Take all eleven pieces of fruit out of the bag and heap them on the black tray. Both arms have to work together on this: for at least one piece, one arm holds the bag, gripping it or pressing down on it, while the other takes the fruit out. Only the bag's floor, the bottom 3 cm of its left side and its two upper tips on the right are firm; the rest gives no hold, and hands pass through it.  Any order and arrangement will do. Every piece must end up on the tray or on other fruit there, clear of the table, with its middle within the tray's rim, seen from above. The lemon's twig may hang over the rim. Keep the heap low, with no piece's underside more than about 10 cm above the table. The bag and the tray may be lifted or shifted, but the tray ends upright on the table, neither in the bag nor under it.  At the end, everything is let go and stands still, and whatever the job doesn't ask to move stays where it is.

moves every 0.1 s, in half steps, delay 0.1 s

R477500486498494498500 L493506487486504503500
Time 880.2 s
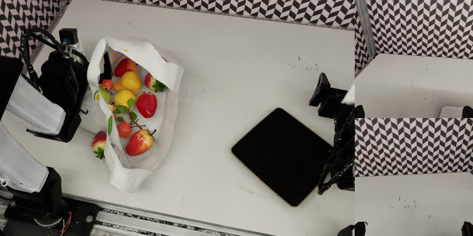C557 R597639366522508597597505477092 L444639395506508600600500494092

R454498473496488499500 L487512474473508506500
R431496459491482498500 L484514469465510507500
R421492453491478496500 L486526470461512508500
R430498455489478494500 L493548475455512509500
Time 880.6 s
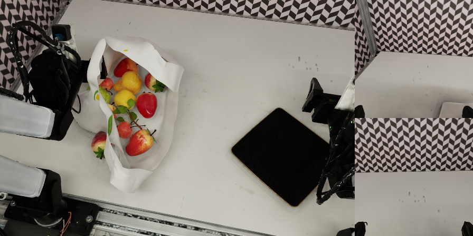C557 R589637362515508599599504485092 L442636392507514599600500492092

R432514455482478493500 L498550478453514511487
R429526453476474493500 L496536478457514511487
R430528455476474493500 L494522481463514509492
R429532451474472491500 L494520479461514510480
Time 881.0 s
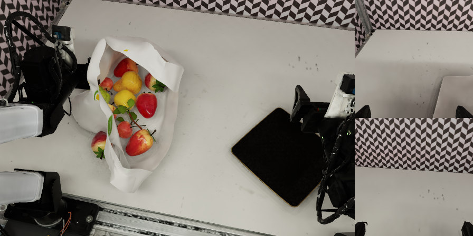C557 R578634355502510599600502498092 L440642389511534593599502488080

R425540450471470489500 L495520476461514510480
R434542454472472491500 L497516476465514509490
R434544454471470489500 L495516475465514507480
R431542453471470489500 L494516473463514507481
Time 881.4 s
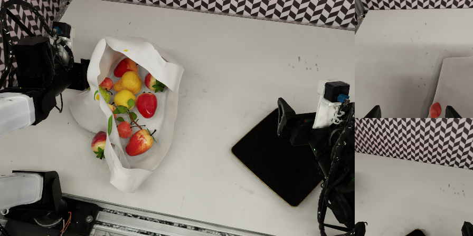C557 R566634348488517598599500513092 L439645386514550585598503483056

R434532456476470491500 L495508476469514506490
R430518457480470492500 L495508476469514508487
R430510457482470491500 L494514473465516507487
R433502460486472493500 L493514475467514507493
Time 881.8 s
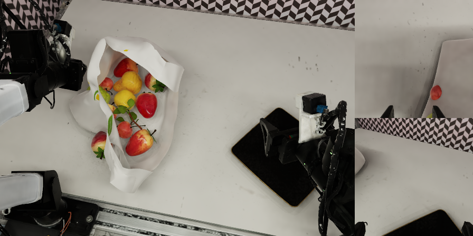C557 R555640341473529592596498529092 L437646384516563576597503477033

R435500460487474495500 L493514473467514507500
R437500460487476495500 L494514471467514507500
R435496460489476494500 L494512471467514507500
R437496462489478496500 L492512469467514507500
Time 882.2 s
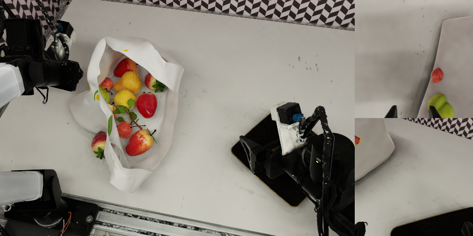C557 R543641333458536583589498546092 L436648381517575563596502472030

R444496466491484498500 L489512467471514506500
R449496471491488498500 L491512467473512506500
R459492478494492499500 L494508471476510503500
R473484489 L498502480484508501500
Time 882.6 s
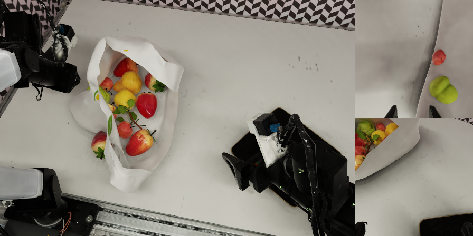C557 R533644327449543574582498557092 L434651377517584551595501468030

R478482494499498504500 L498496488490506500500
R480482494 L499494494496504499500
R478480494501498504500 L500492498
R476476495 L500490500
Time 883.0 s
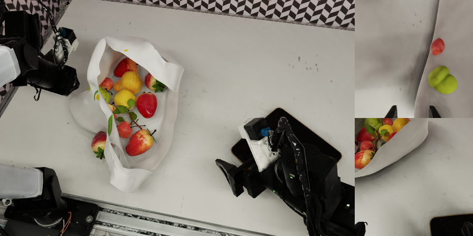C557 R530645324447546572580498560092 L434652375517587546594500466030

R479476498501500506500 L500490500
R479476498501500506500 L500490502
R479476498501500506500 L502494502
R481474498503500505500
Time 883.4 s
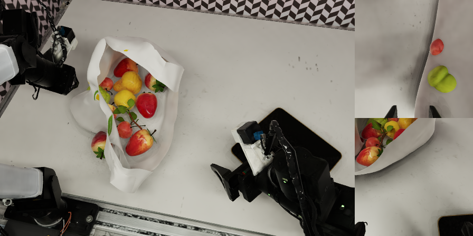C557 R528646322447548570579498562092 L433651375517587546594499465030

R486472501504500507500
R491472506504502507500
R493472507504502507500
R493472507504502507500
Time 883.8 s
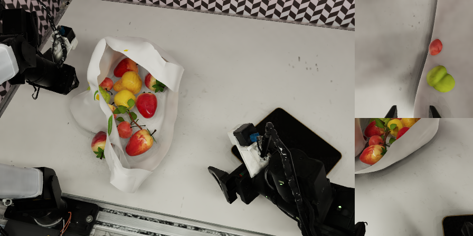C557 R527646321446549569578498562092 L434651375518587546594499465030

R493472507504502507500
R493476505503502505500
R496486503
R498494502
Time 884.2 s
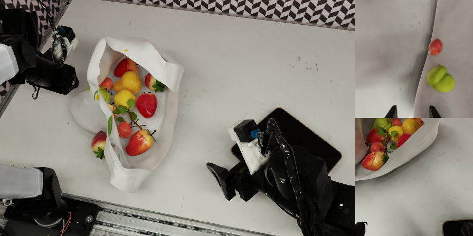C557 R526643322445546570579499562092 L434651375518587546594499465030

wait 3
L497516496
L495534493
L492552491
L491564487
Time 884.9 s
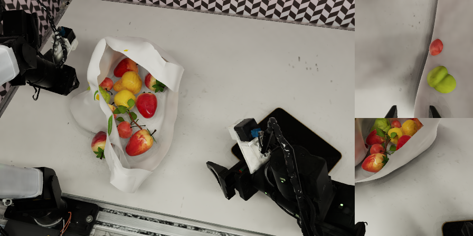C557 R526643322446546570579499562092 L433653375518587546594499465030

L493568493
L496568501
L497564507
L498558509506502501500
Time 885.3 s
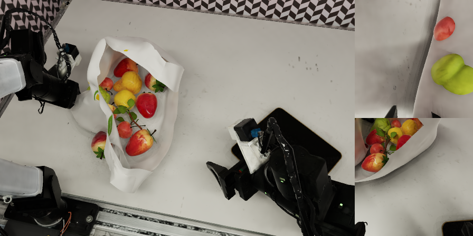C557 R526643322446546570579499562092 L433664372518588543594498465030

L496542511507502503500
L496530509509502502500
L497516507506500501495
L498512502504500501495
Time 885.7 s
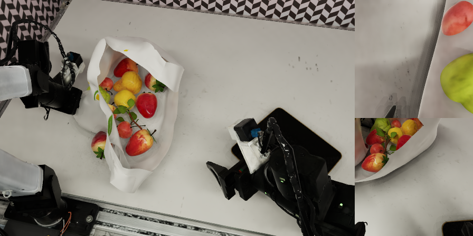C557 R526643322446546570579499562092 L433670373518588544594499465029

L498508500502500500490
L497510496502500500490
L499510494500500500490
L497510495500500500491
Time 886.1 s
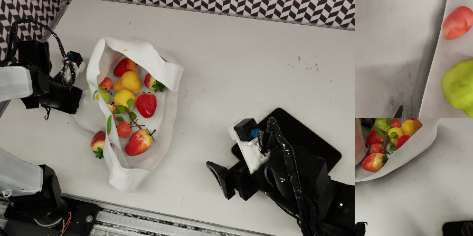C557 R526643322446546570579499562092 L433670374518587546593499464016

L496508493498500500493
L497506495498498502495
L497504496500498502495
L497504496498498502495
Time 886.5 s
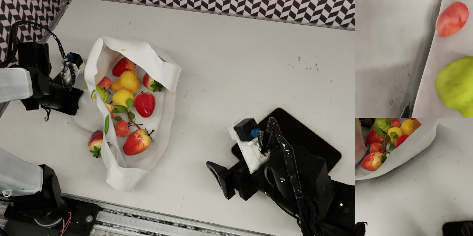C557 R526643322446546570579499562092 L433671374519587546593499464005

L497504496498498502495
L497504496
L499504496
L505502495498500500505
L509500494
L519500492
L531500490
L540498488
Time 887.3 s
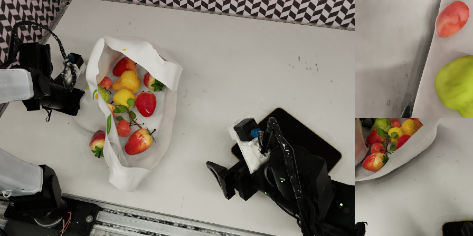C557 R526643322446546570579499562092 L434671373519587546593499464005

L544498487
L541496490
L535496491
L525494495
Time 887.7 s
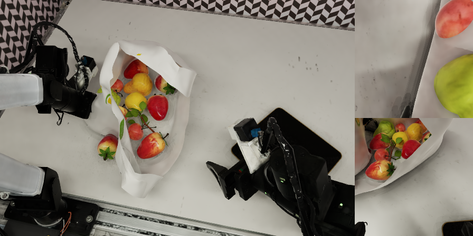C557 R526643322445546570579499562092 L442671371520587545593498463005

L520494496500494502500
L516494497
L514494497
L514494499
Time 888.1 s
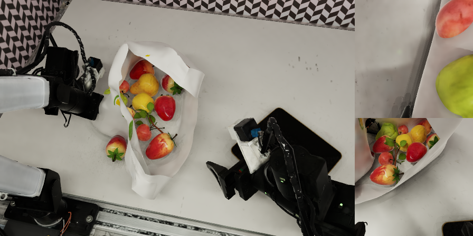C557 R526643322445546570579499562092 L446671370520587545593497464005

L512494500
L512494500
L506494501
L502494500
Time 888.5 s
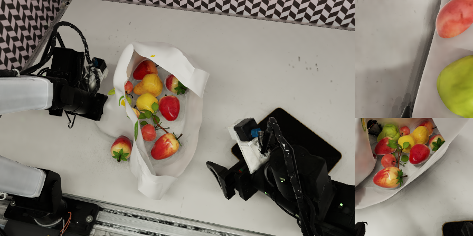C557 R526643322445546570579499562092 L449672370520587545593497464005

L498494500
L498494502
L498494500
L498494502
L496494503
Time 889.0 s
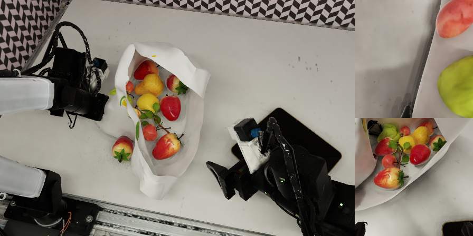C557 R526643322445546570579499562092 L449672370519587545593497465005

L496494503
L496494503
L496494503
L496496503
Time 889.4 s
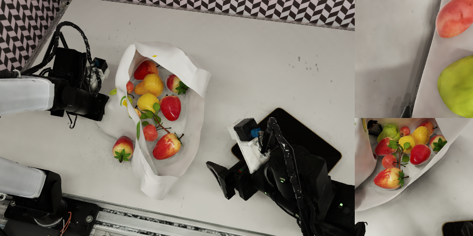C557 R526643322445546570579499562092 L449671370519587545594498465005

L497496505
L499496504
L499496504
R484494509496506501500 L499496504502500502521
R467488519490512502500 L499496504502500502521
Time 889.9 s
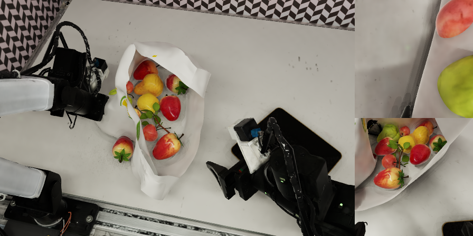C557 R525643323445546570579500562092 L449671370518588545594499465008

R445478531483522506500 L505490503502502498514
R439478541477532507500 L511484502501504494500
R460486533481530506500 L511484502501504494500
R463492528477536507500 L513466504501504494500
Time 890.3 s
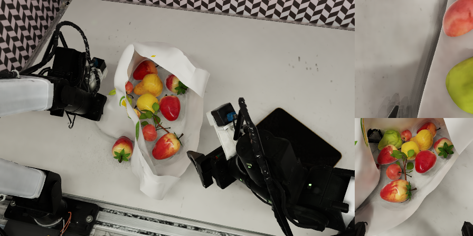C557 R515639327450551570583505556092 L447670370515588546594502466025

R462504524470540504500 L513450502499504494500
R445512521464544501494 L512428500499504494500
R445518519461546500494 L511420496499502494500
R456526513463548499488 L496426499495502495500
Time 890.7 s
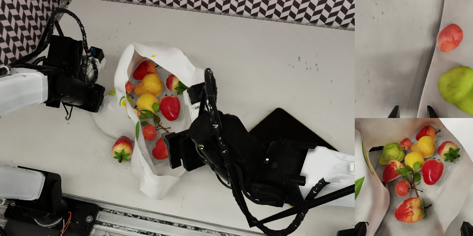C557 R502635332458557571590515541088 L448661372515586548594503466025

R467532507463546497491 L482434502491502496500
R486536501470538494495 L480454502489504494500
R491536498472536491491 L468470513489506494509
R491536498474534491491 L462486522487510495509
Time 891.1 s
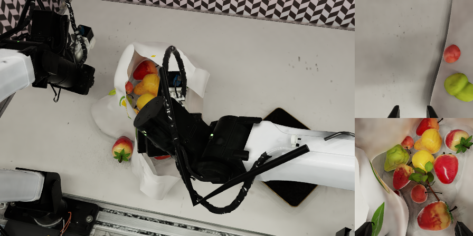C557 R491635334468566568595524522076 L443649375513586550595505468027

R481536498474534491495 L452490534487512495505
R495536497480526490500 L473494526490514492500
R496542493477526488495 L473494530496514489506
R492544491477528488495 L470498535498514488506
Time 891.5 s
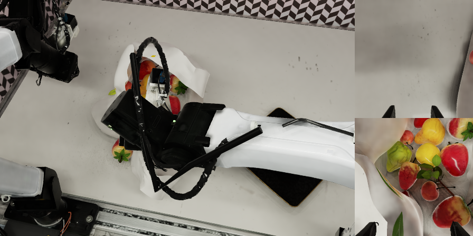C557 R484637334475573564596527507069 L433646381511588546595506468035

R474544493474530491500 L456496547498510488500
R491544487480522490500 L475496538500510488500
R496558480477522488500 L484496532502512487500
R497566476475522487500 L491498526501512485500
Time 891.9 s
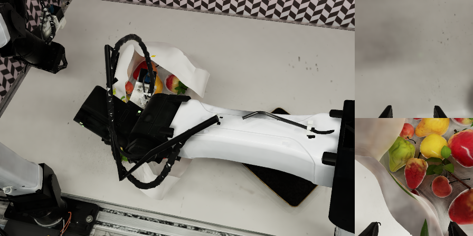C557 R477640335480577560595529493066 L424645387511588546594505467039

R484566479475524489500 L486498529501508485500
R489566476477520488500 L489500527501506485500
R503562475479518488500 L501502516499508486500
R510552478483514487500 L512502508499508486500
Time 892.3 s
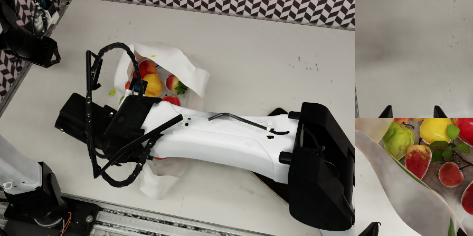C557 R471646333485582555594529482066 L419644391512588546594505466039

R511546482485512489500 L517504505499506486500
R513544483487508488500 L517504503499506486500
R515544483489508486500 L517504505500504488500
R513542485489506486500 L517504505500504488500
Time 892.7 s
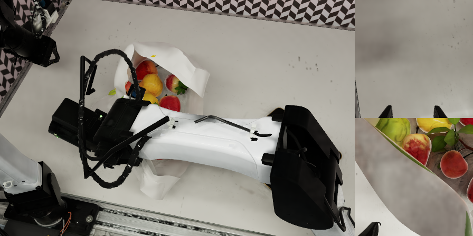C557 R469649332487584553593529476066 L419644391513588546593504464039

R511542485489506486500 L513504505500504488500
R513542485489506486500 L511502504500502492500
R520538486491504485500 L507500503
R522534487493504485500
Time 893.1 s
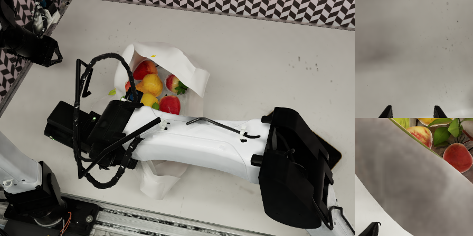C557 R467651331488585551592529473066 L421645391518588545593500463039

R524530487493502485500
R524530489493502485500
R524528489493502485500
R524528489493502485500
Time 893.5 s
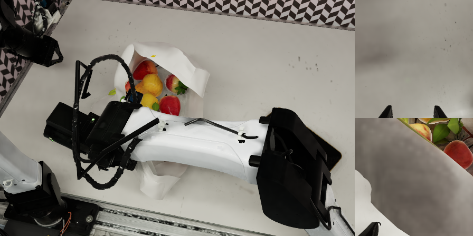C557 R467651331488586550592529473066 L421645391519587545593499463039

R521526492495500487500
R515518493496500491500
R509508496
R506504499
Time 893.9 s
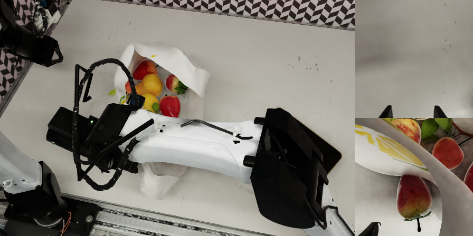C557 R469654330493587549593524471066 L421645391519587545593499463039

hold
hold
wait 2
R496506503498502509504
R495510505494502520500
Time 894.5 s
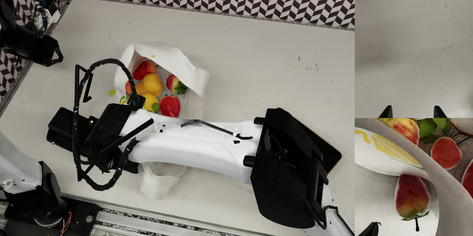C557 R469654330493587548593523471066 L421645392519587545593499463039

R493512507491504526509
R490498512491506535507
R478474523497506535500
R475464529502506532500
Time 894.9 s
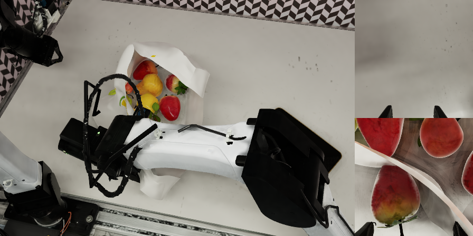C557 R470664328491590542592524470075 L421645392518587545593500463039

R473480536505504525500
R477502537506502517500
R481512538505502513500
R485524538504502509500
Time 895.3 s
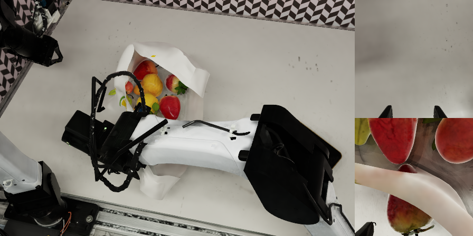C557 R467663331483589543589533468075 L421645392518587545593500463039

R490528531
R493524524
R496512519500498502495
R497502517503500504495
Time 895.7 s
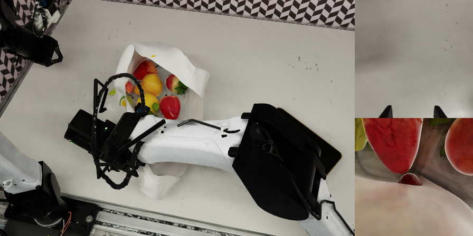C557 R465667333481588543588534468074 L421645392518587545593500463039

R499498516503500504490
R499496516503500504490
R501498514502500502490
R501498514502500502490
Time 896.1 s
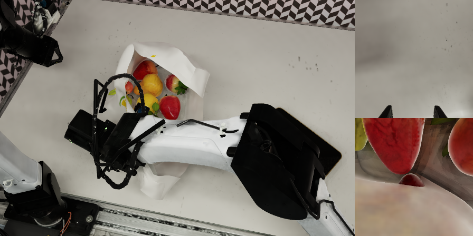C557 R465668334481588543588535468062 L421645391518587545593500463039

R500498512502500502490
R500498508500500502490
R501498504500500500490
R500500500500500500490
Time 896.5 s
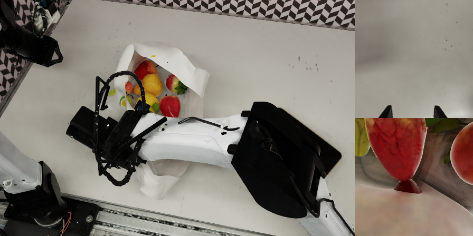C557 R465667336480588544588536468050 L421645391518587545593500463039

R500500500500500500490
R500500500500500500490
R500500500500500500495
R500500500500500500495
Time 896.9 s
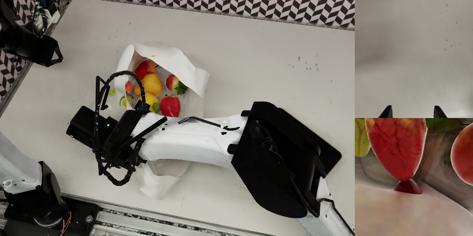C557 R465667336480588544588536468047 L421645391518587545593500463039

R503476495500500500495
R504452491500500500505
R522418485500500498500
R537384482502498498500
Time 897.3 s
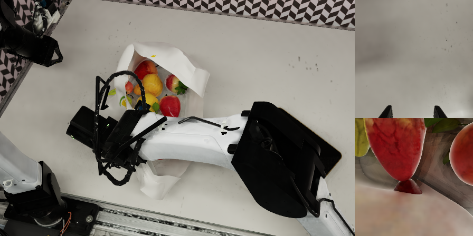C557 R466667335482588543588534468047 L421645391518587545593500463039

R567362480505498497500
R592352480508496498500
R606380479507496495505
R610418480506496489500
